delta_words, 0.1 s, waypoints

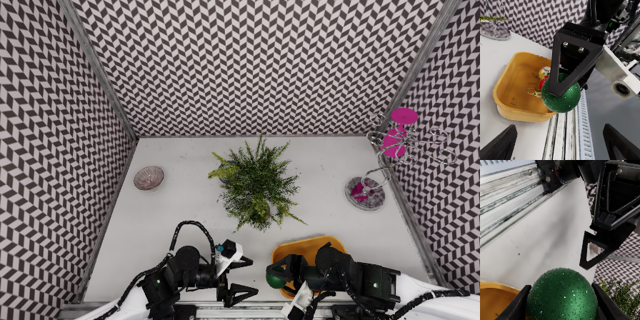R 80 728 176, -85 51 16, -44 -84 32, 57. L 12 714 172, 98 20 3, 11 -41 -91, 86. Camera 881, -2 78 62, 100 2 0

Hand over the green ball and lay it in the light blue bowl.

R right 0 tipleft 1 close 11 L right 32 down 5 away 4 tipaway 0 close 1
